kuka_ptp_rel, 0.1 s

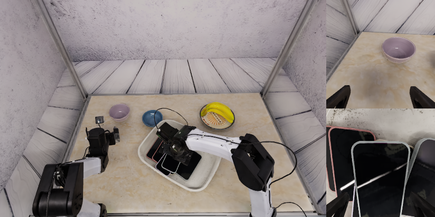R joints 51 114 85 -48 8 75, 288 7 65, 25 8 -96, -40 -90 -18, 87. L joints 2 84 26 34 -8 -1, 395 345 120, 91 18 -38, 17 -98 -5, 87. Camera -146 37 885, 66 2 -75, 1 -100 -2

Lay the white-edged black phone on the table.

R: PTP_REL {A1 0.01, A2 0.01, A3 -0.29, A4 0.28, A5 0.00, A6 0.01}
